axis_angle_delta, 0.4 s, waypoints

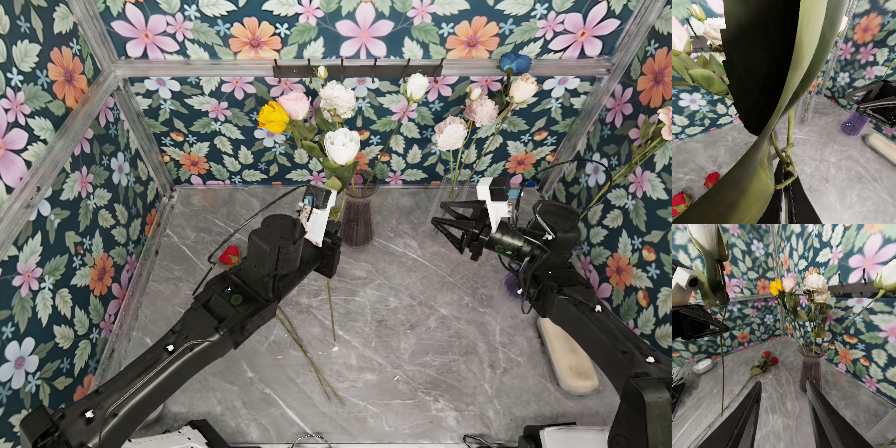R 365 -138 320, 51 86 -1, 86 -50 -10, 46. L 321 67 340, 82 -50 -29, -52 -86 3, 5. Camera -119 61 886, 63 0 -77, 0 -100 0

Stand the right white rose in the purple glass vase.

right position: -4.0 3.8 2.4; rotation: -0.17 -0.15 0.97 14.1; gripper: 4.6
left position: -1.6 -3.7 6.5; rotation: -0.45 -0.65 -0.61 18.1; gripper: 0.0
